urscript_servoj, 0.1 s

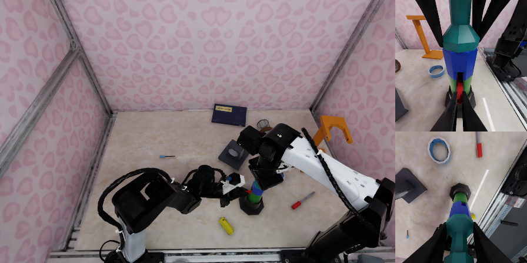R joints 42 93 91 -90 5 113, 212 -134 199, 2 -8 -100, -94 -33 1, 44. L joints -47 107 38 53 41 11, 212 -90 115, 0 -98 -21, -100 0 1, 9. Camera -108 85 871, 63 -1 -78, -1 -100 0
servoj([0.7323, 1.6224, 1.5911, -1.5763, 0.0835, 1.9682]) # right
rq_move(136) # right
servoj([-0.8284, 1.8619, 0.6589, 0.9220, 0.7236, 0.1894]) # left
rq_move(230) # left

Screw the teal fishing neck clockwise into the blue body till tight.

servoj([0.7324, 1.6226, 1.5913, -1.5760, 0.0836, 1.9706]) # right
rq_move(87) # right
servoj([-0.8283, 1.8619, 0.6589, 0.9220, 0.7235, 0.1863]) # left
rq_move(255) # left
